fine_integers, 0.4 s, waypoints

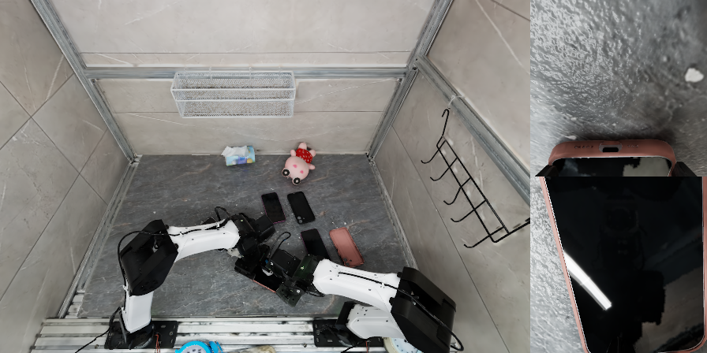R 117 -135 25, 10 13 -99, 79 -61 0, 0. L 191 -33 24, -13 -19 -97, 86 -50 -2, 72. Camera -117 -57 888, 64 -1 -77, -1 -100 0
11745,-13549,2469,-27479,-13488,-2332,0,19068,-3256,2431,26246,15094,-3126,7182

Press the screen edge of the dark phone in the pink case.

10494,-15813,1095,-28171,-13708,-1077,0,19084,-3159,2873,26202,15062,-3057,7132
